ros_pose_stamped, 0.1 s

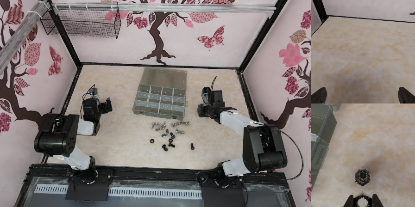R 353 -253 84, 60 7 -79, 14 -99 1, 21. L 387 321 93, 91 10 -39, 12 -99 1, 88. Camera -161 0 897, 55 1 -83, 3 -100 0
right_pose: {position: {x: 0.3530, y: -0.2528, z: 0.0840}, orientation: {x: -0.945, y: -0.068, z: -0.321, w: 0.016}}
right_gripper: {position: 0.0210}
left_pose: {position: {x: 0.3868, y: 0.3207, z: 0.0927}, orientation: {x: -0.833, y: -0.054, z: -0.550, w: 0.027}}
left_gripper: {position: 0.0882}

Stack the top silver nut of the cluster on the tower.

right_pose: {position: {x: 0.3589, y: -0.2498, z: 0.0882}, orientation: {x: -0.939, y: -0.070, z: -0.335, w: 0.021}}
right_gripper: {position: 0.0159}
left_pose: {position: {x: 0.3870, y: 0.3209, z: 0.0929}, orientation: {x: -0.833, y: -0.054, z: -0.551, w: 0.027}}
